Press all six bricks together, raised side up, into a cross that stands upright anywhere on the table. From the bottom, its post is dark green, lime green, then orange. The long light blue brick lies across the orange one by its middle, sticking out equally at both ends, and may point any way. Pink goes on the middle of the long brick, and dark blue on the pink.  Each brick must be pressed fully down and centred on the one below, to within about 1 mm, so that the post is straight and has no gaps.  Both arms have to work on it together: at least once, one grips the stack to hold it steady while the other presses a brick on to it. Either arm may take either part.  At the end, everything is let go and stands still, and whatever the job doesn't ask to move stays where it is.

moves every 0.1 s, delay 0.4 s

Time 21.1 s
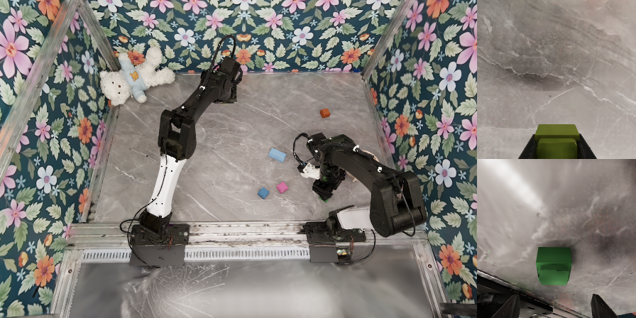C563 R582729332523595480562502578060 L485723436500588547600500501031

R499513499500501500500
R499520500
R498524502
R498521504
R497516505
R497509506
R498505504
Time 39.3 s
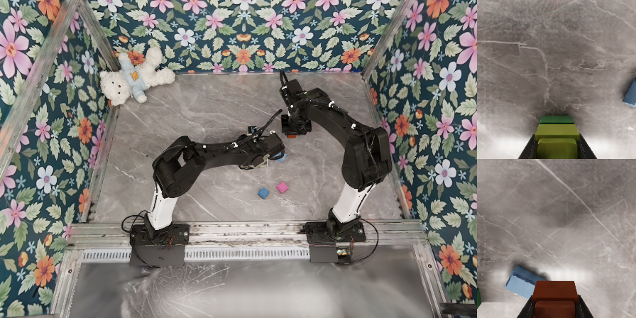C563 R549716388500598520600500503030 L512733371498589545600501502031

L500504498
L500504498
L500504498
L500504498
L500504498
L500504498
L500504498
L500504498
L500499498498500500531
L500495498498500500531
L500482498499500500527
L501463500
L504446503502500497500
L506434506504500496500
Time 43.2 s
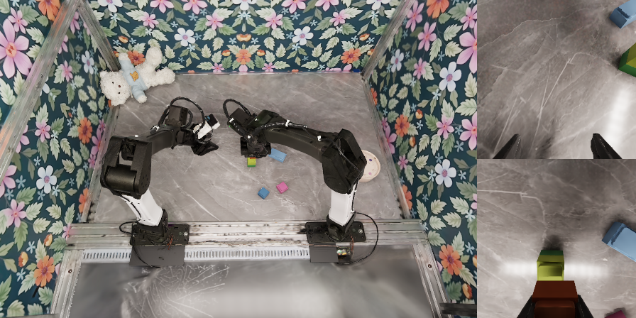C563 R513720368498598520600501505030 L477727387568568526542493410060

R501505502 L502480508507501498500
R501501501 L501485505505500498500
L501490503503500499500
L500496502
hold
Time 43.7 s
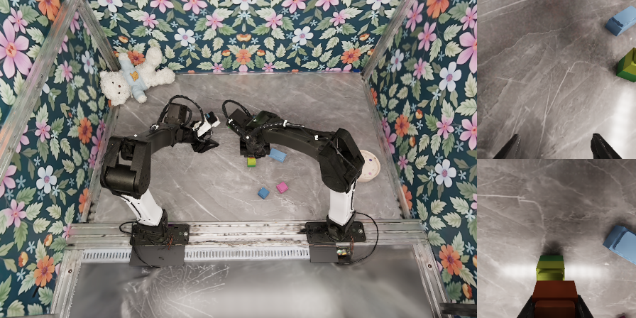C563 R513723370499598521600500504030 L478723390571565528540496408060

hold
hold
R497505498
R495510497
R494512497
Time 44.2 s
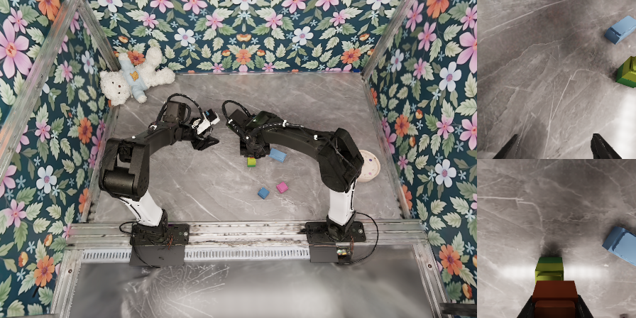C563 R513723370500598521600500503030 L478720390572563530539499408060

R494513496
R494509497
R496505499
R496502500
R497501500
R498502499
R498502499
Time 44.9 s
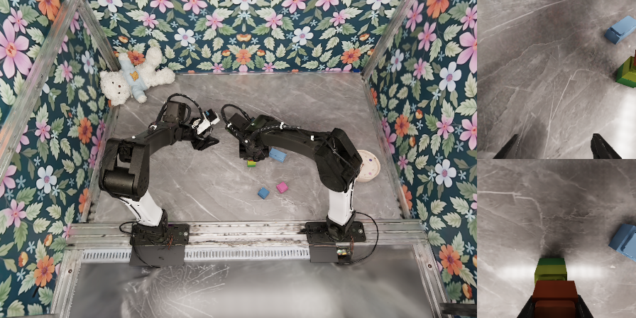C563 R513726369500598521600500503030 L478720390572563530539499408060

R498501499
R498501499
hold
hold
hold
hold
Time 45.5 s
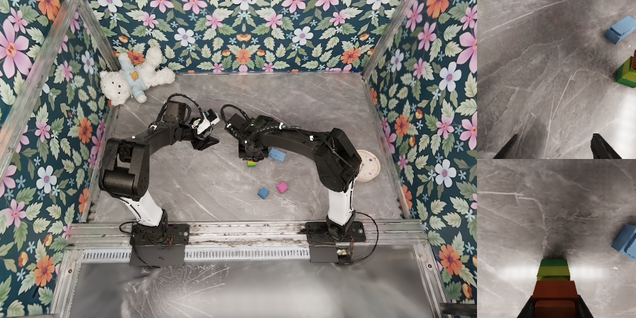C563 R512727369500598521600500503030 L478720391572563530539499408060

R500500500
hold
R500501500
hold
R500502500
R500504500
R500506499
R501507499
R502510498
R502512499
R501510499
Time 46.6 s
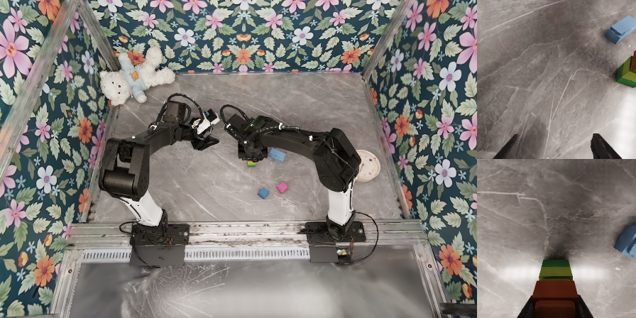C563 R511727369499598521600500503030 L478720390571563530540499408060

R502510499
R502509498
R502509498
R502510498
R502510498
R502509498
R502509498
R502509498
R502509498
R502509498
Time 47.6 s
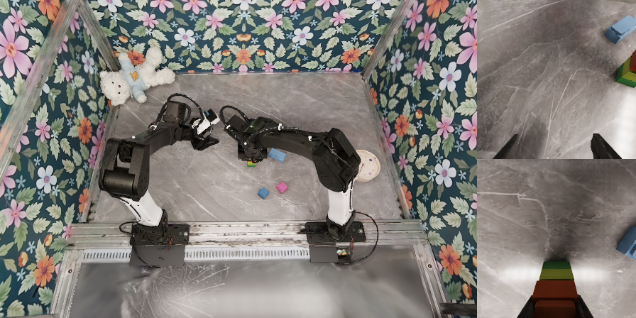C563 R511728369499598522600500503030 L478720390571563530540499408060

R502509498
R502509498
R502501498
R502493498
R502488499
R503482501
R503480504
R504481506
R504488504
R504493503
R502494502
R501493502
R502493501
R502494501
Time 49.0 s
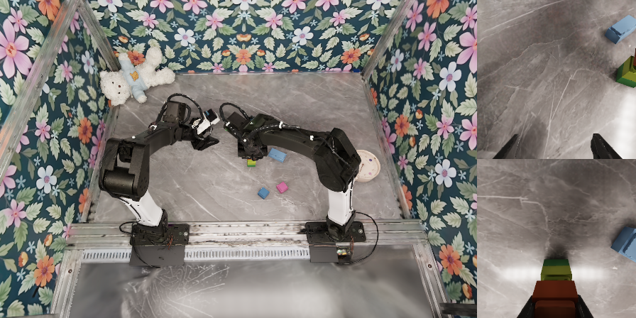C563 R512725370500598522600500503030 L478720390571563530540499408060

R502494501
R502494501
R501494501
R500494501
R498494500
R498495500
R498496499
R499497499
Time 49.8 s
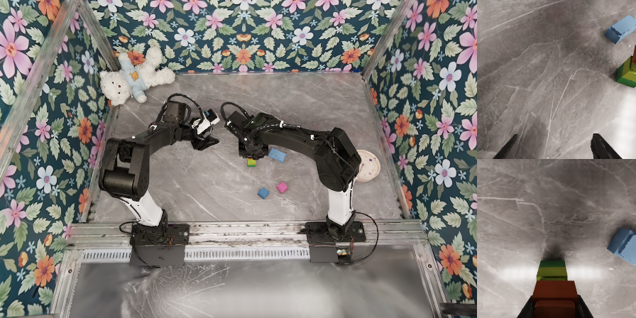C563 R512725370500598521600499503030 L478720390571563530540499408060

R499497500
R499497500
R499497500
R499497501
R499497501
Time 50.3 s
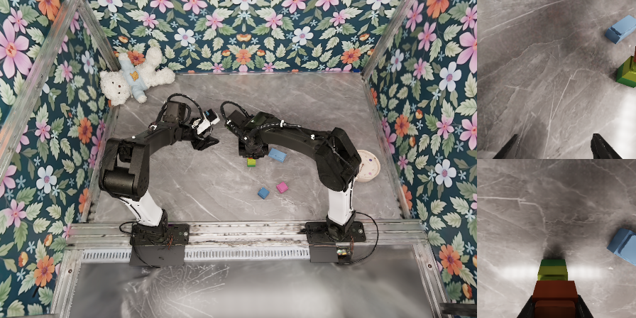C563 R512724370500598521600499504030 L478720390571563530540499408060

R500498501
R500498500
hold
hold
hold
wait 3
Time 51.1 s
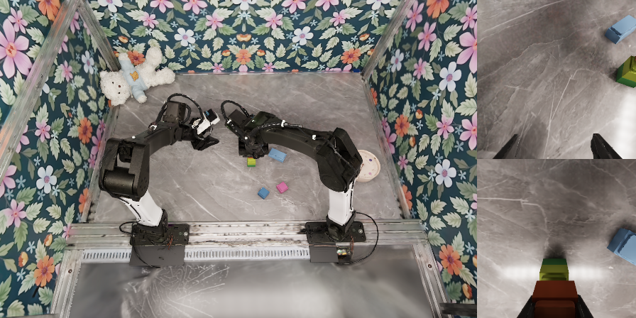C563 R512723370499598521600500504030 L478720390571563530540499408060

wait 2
R500505498
R500508496498499500490
R500511495
R500514494
R499512495
R499509497
R499507499
R499507499
R500507498
R500507498
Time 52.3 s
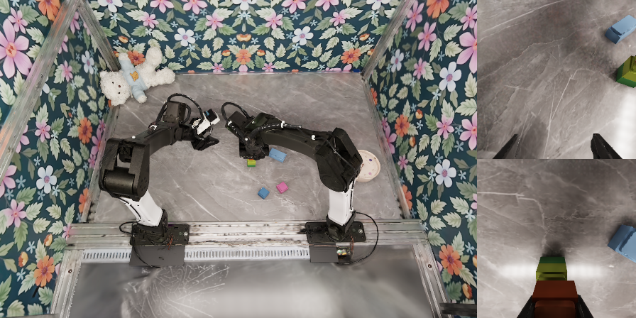C563 R513725369499598520600500504030 L478720390571564530540499408060

R500506498
R499504499
R499503500
R499503499
R500503499
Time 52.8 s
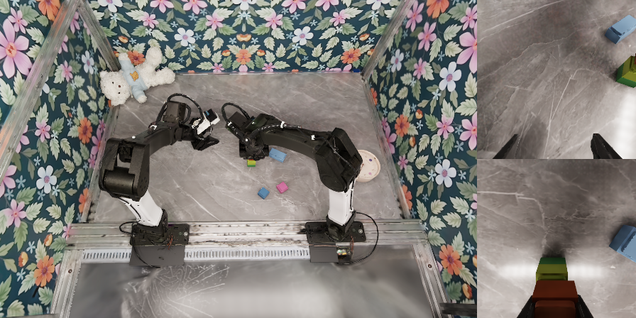C563 R513726369499598520600500504030 L478720390571564530540499408060

R500503499
R500502499
R500502499
R500502499
R501502499
R501502500
R501502500
R500502499
R499502499
R499502499
R499502499
R499502500
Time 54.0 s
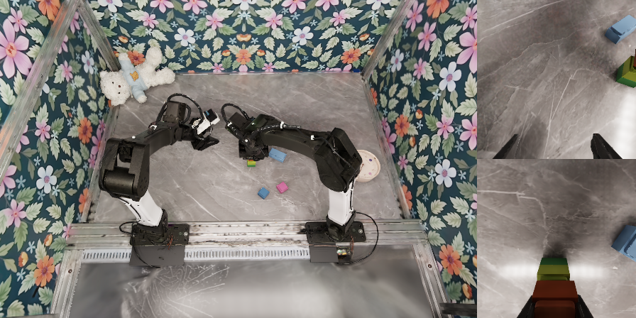C563 R512726369499598520600500504030 L478720390571564530540499408060

R500502500
R500503500
R500503500
R499504501
R499505501
R498507501
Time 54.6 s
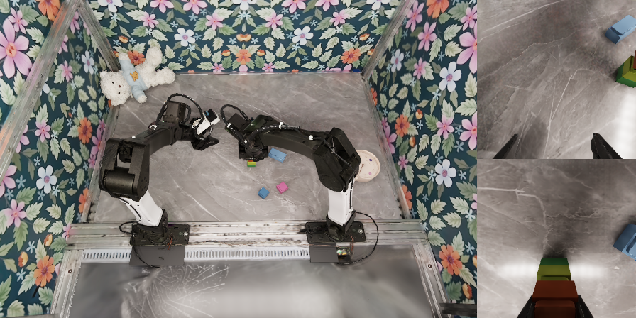C563 R512727368499598519600500504030 L478720390571564530540499408060

R499510501
R500510500
R501509500
R501507500
R501505500
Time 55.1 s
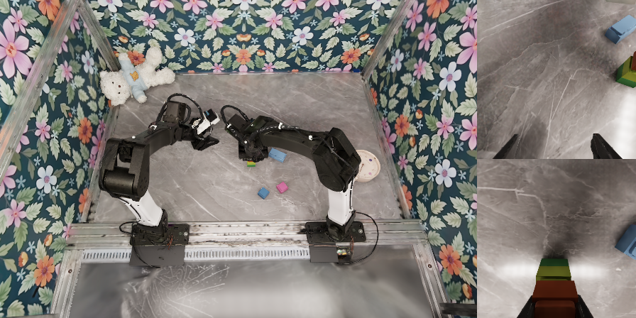C563 R512728369499598520600500505030 L478720390571564530540499408060

R501505500
R501505500
R501505500
R501505500
R501504500
R501504500
R501504500
R501504500
R501504500
R501500500500501499532
R501495500500501499532
R501483500500500499527
R500465500
R499449502
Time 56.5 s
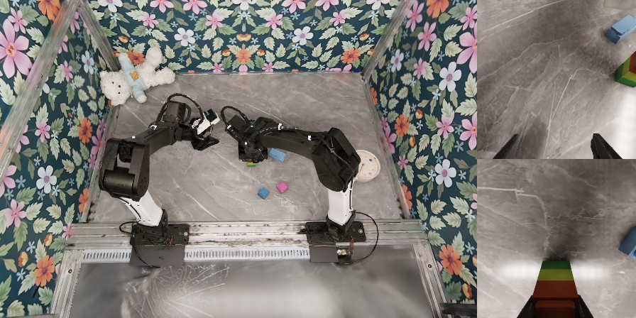C563 R512729369498598520600501504033 L478720390571564530540499408060

R498439503503500502500
R500444501502500502500
R503451498
R510458498502503501532
R515460500502506501532
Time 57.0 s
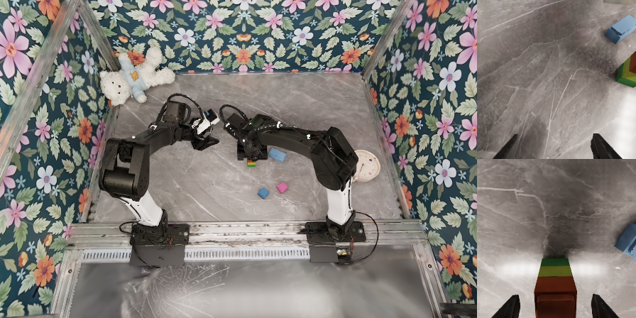C563 R511724369500598518600499504060 L478720390571564530540499408060

R535469508503518502516
R553476516505529503500
R569494521506538502500
R572509523506541502500
R550520519507531502500
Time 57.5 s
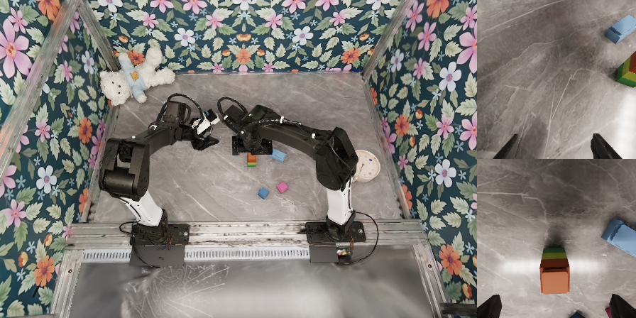C563 R513718369503599516600497499091 L478720390571564530540499408060

R528523517508521503500
R508512516510511503500
R498504514510505504500
R497495514509502503500
R499492511507501501500
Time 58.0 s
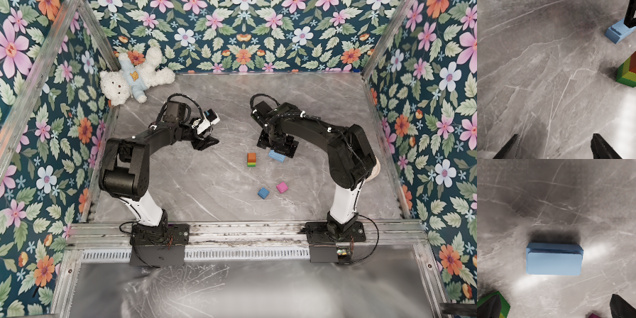C563 R537727374512599511591493459091 L478720390571564530540499408060

R500488509506501500500
R501488508505501500500
R502488506504501500500
R502488506504500499500
R502489505504500500500
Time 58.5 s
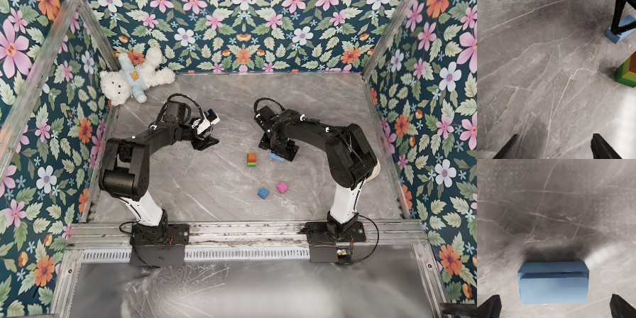C563 R537732377510598515588499453091 L478720390571564530540499408060

R501489505503500500500
R500489504
R499490503
R499491502
R500495501
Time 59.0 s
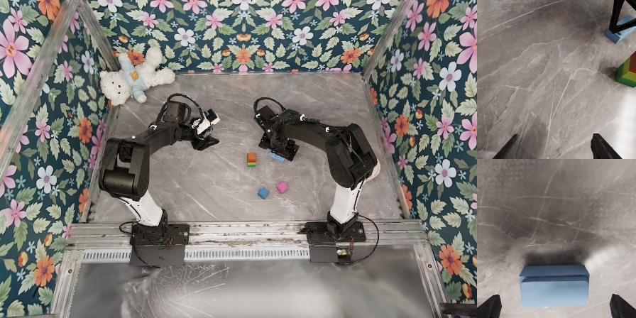C563 R538732377511598517588498452091 L478720390571564530540499408060

hold
hold
hold
R500508499
R501514498500498500500
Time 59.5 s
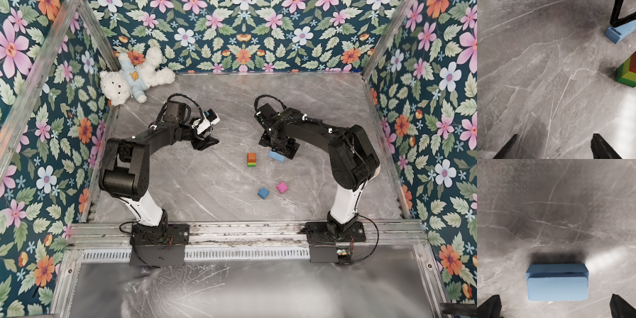C563 R538729378510598519588500452091 L478720390571564530540499408060

R501523498
R502530497
R501527498
R500524500
R500521499
R501519498498499499500
R502518496497499498500
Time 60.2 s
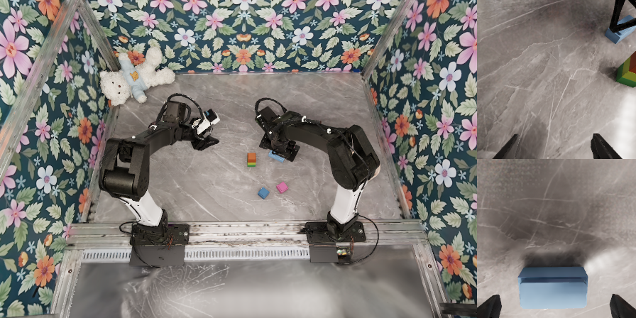C563 R538733377510598520588501453091 L478720390571564530540499408060

R503517496497499498500
R503517495496499498500
R503517495496499498500
R503514495497499498500
R502508496
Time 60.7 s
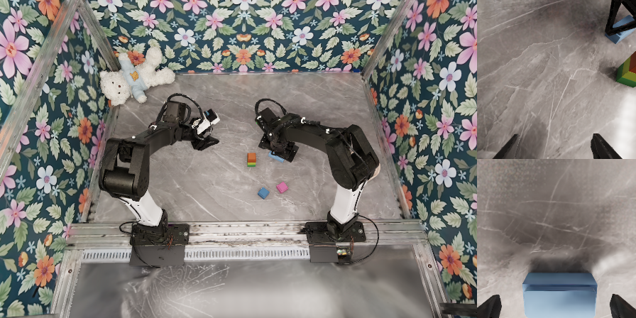C563 R537734379508597521588503453091 L478720390571564530540499408060

R500502499
hold
hold
hold
hold
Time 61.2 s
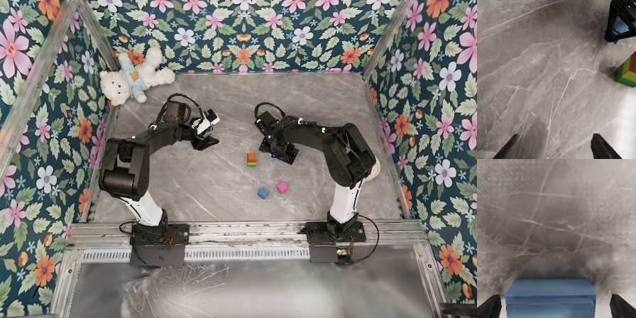C563 R538738377510598519589499454091 L478720390571564530540499408060

R500500499499500500460
R500500499499500500460
R500500499500500500460
R499500500500500500460
R499500500500500500460
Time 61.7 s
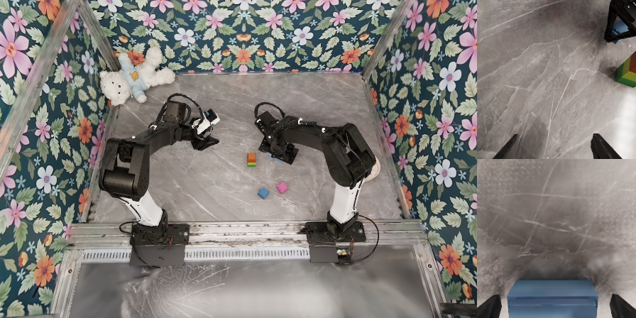C563 R538738377510598519589500454073 L478720390571564530540499408060

R500500500500500500460
R500491500
R500482500
R496460500500498500490
R491440501501496501490
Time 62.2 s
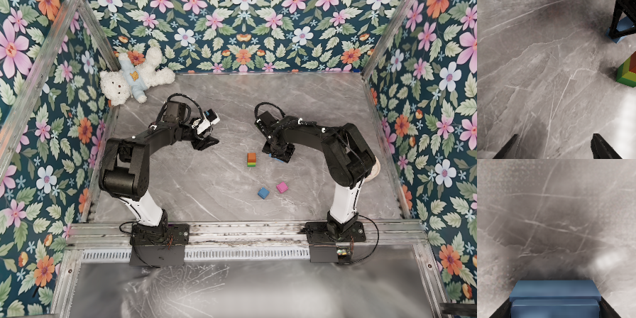C563 R538738377510598519589500454062 L478720390571564530540499408060

R472424497502485502490
R457419488501475502490
R443436478499465500490
R439456473498460498490
R457494476496467496490
R474523483495476495490
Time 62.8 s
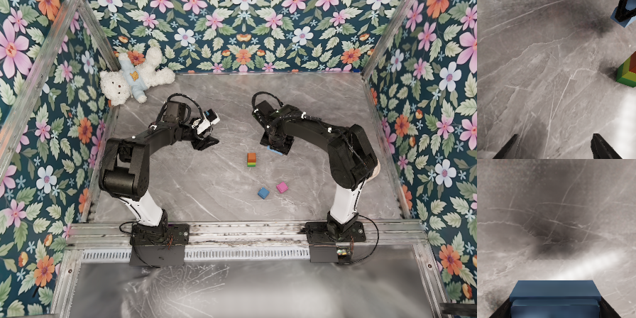C563 R530720379507597522593502464062 L478720390571564530540499408060

R491531491495487496490
R497526497498494498490
R495512501500497501490
R495504502501498502490
R495501502
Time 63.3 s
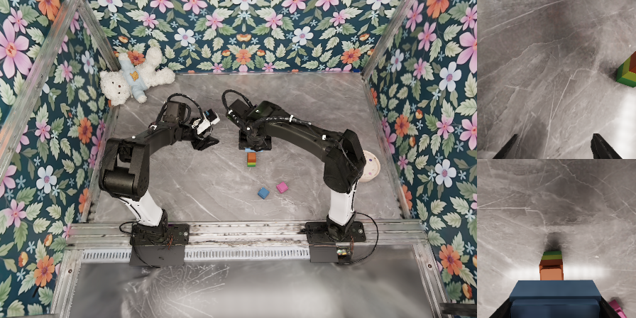C563 R514715370501598521600498502062 L478720390571564530540499408060

R497501501
R498501500
R498501500
R498501499
hold
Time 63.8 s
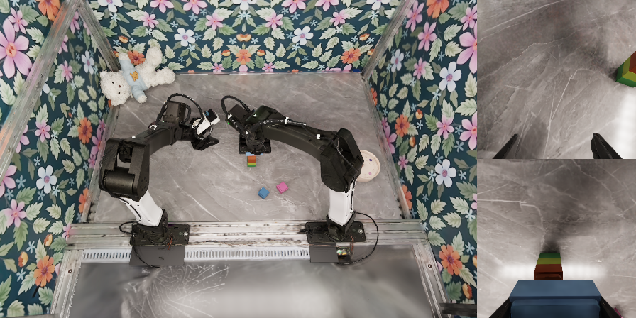C563 R513718370501598521600498504062 L478720390571564530540499408060

hold
hold
hold
hold
R499505498
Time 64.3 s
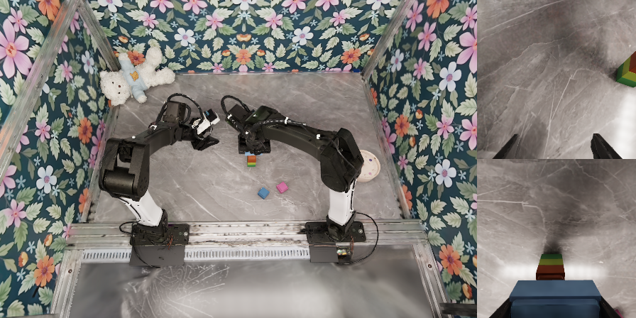C563 R513718371500598521600499504062 L478720390571564530540499408060

R497510496
R497512496
R495510496
R495506498
R496503499
R497501500
R498501500
